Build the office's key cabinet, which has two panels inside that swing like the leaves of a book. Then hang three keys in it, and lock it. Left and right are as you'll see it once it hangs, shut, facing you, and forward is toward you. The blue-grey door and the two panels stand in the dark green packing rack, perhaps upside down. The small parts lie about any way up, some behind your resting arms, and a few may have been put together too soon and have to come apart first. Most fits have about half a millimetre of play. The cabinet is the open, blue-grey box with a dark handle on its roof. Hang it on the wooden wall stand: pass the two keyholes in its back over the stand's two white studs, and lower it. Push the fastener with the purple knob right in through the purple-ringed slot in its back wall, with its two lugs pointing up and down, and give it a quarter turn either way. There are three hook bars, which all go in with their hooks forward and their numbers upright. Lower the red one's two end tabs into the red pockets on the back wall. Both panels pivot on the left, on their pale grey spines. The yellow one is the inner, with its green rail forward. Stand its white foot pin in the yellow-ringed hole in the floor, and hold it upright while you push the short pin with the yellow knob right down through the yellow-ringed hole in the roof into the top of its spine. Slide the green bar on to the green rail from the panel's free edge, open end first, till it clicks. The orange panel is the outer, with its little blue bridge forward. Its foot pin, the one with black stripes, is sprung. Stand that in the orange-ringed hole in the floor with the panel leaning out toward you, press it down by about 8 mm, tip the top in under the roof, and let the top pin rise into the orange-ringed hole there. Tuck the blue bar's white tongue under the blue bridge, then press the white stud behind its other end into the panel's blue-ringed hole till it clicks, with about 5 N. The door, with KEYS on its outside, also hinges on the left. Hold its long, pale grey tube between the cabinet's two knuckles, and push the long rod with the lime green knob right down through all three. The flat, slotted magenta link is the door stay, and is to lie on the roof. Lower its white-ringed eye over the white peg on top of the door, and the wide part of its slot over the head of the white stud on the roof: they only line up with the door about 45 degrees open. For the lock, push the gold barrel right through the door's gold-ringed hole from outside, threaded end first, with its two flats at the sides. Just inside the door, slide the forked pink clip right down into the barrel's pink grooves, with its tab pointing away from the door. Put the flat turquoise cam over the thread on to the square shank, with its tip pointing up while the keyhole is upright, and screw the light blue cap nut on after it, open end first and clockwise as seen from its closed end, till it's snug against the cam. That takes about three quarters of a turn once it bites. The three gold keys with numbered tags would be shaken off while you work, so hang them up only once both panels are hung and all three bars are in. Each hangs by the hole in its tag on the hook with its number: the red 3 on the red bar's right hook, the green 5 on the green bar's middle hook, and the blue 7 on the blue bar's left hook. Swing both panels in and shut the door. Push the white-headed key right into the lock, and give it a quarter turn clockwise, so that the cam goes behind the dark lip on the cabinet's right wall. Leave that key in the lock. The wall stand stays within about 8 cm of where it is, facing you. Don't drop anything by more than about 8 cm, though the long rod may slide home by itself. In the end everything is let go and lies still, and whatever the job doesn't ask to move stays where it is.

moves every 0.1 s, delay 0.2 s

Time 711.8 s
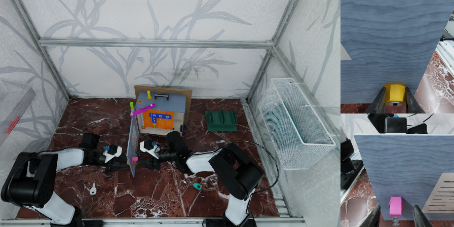C550 R474689346403524500500499600043 L464698345596529500500501400027

R533536496486509481500
R531539496485510478500
R530540496485511476500
R532540496486512474500
R533538496487512473500
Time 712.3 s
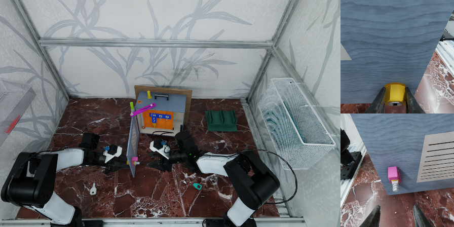C550 R485695345408540504510512599043 L464698345596529500500501400027

R534534496489512473500
R534529495490511473500
R535526494491510472500
R537524492492508472500
R539523490492507471500
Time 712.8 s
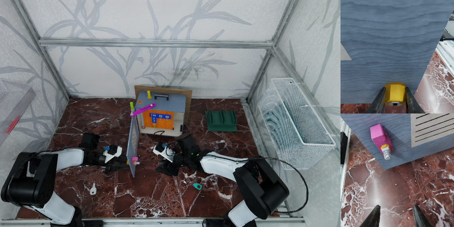C550 R495703343424564509527520594043 L464698345596529500500501400027

R542522488493506470500
R544520486493505470500
R546517485493504470500
R547515484493503470500
R548513483493502469500
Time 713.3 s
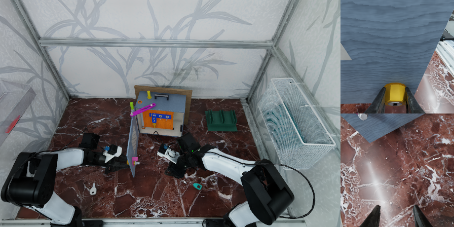C550 R507708341447584509541516590043 L464698345596529500500501400027

R549511482493501469500
R549508480493500469500
R550506479493498469500
R550504477492497469500
R549503478492496470500
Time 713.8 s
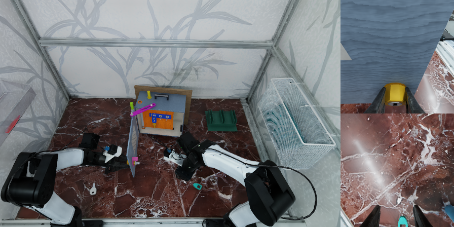C550 R521710337476597505548508587043 L464698345596529500500501400027

R539502481493496476500
R536503482492496478500
R532503483492496480500
R530503485493496481500
R525507486493496485500
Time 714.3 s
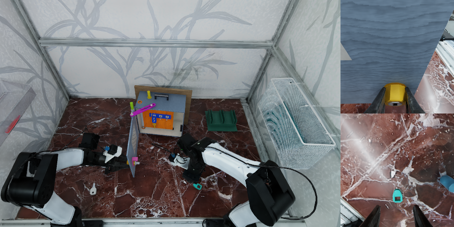C550 R532709333498600501548501588043 L464698345596529500500501400027

R520510488493497488500
R516513489494497490500
R515516489493498491500
R516517488493498492500
R515518489494498492500
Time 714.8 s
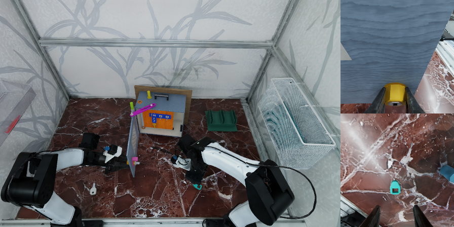C550 R535710332504600499548499588043 L464698345596529500500501400027

R514515489494498493500
R512512490494498493500
R512510491495498493500
R512509491494498493500
R513509490494498493500
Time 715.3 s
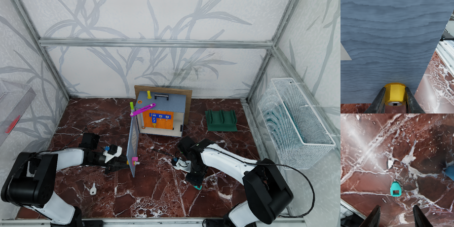C550 R535712331505600498548499588043 L464698345596529500500501400027

R513509489494498493500
R512507490495498493500
R509504492496498495500
R505501496498499497500
R503500497
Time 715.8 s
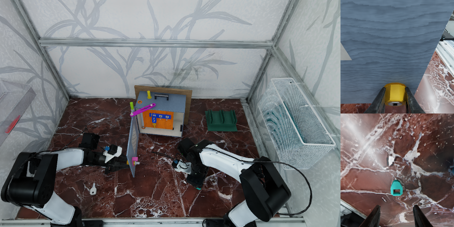C550 R538714329510599495546500589043 L464698345596529501500501400027

R501500498
hold
hold
hold
hold
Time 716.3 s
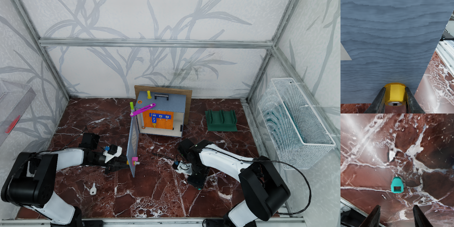C550 R539715329511599494546501589043 L464698345596529501500501400027

R501507500
R502514500500501501500
R501519501
R499519504
R497516507503500503500
R496511508503500503500
R496509508503500503500
